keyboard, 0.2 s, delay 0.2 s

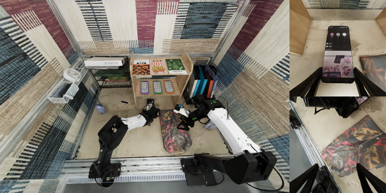R 235 613 263, -50 87 2, 52 28 81, 89. L 39 746 429, 8 67 73, 100 -4 -6, 72. Camera 799, -1 78 63, 100 1 0

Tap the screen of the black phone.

L> d1 f4 w25 x15
